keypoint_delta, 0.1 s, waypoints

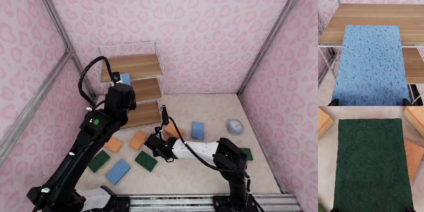R 2 832 391, -11 85 52, 97 -2 23, 57. L -157 464 453, -15 37 92, 99 -1 17, 60. Camera 894, -1 77 64, 100 1 0

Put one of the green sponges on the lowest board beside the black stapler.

R483497529530494513451497497 L487487525481499492561498513
